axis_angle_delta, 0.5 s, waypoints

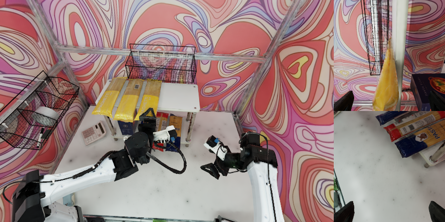R 237 -238 242, 32 65 -69, 86 -51 -9, 93. L 356 13 357, 100 -5 0, 0 2 -100, 93. Camera -61 -64 861, 68 2 -74, 5 -100 2

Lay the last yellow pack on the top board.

right position: 0.0 0.0 0.0; rotation: 0.16 0.69 0.70 0.1; gripper: 9.4
left position: -6.6 1.0 -0.6; rotation: 0.47 0.11 0.87 1.4; gripper: 9.4
